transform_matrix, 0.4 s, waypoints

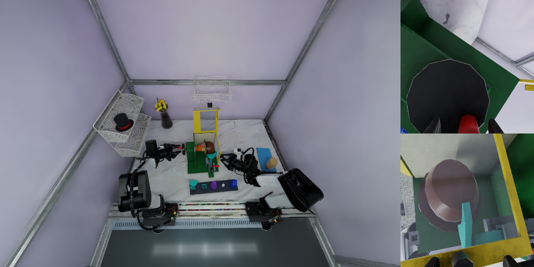R 277 -78 125, 55 81 -23, -14 -18 -97, 49. L 337 210 152, 51 -80 -32, 58 4 81, 39. Camera -126 80 892, 62 -2 -78, -2 -100 1
right matrix: 0.825 -0.144 0.547 0.277 -0.565 -0.180 0.805 -0.078 -0.017 -0.973 -0.230 0.125; gripper: 0.049
left matrix: 0.633 0.583 0.510 0.337 0.603 0.043 -0.797 0.210 -0.486 0.811 -0.324 0.152; gripper: 0.039

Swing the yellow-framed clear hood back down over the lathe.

right matrix: 0.813 -0.129 0.568 0.250 -0.583 -0.165 0.796 -0.126 -0.009 -0.978 -0.209 0.143; gripper: 0.050
left matrix: 0.645 0.556 0.524 0.325 0.617 0.027 -0.787 0.235 -0.452 0.831 -0.326 0.164; gripper: 0.040
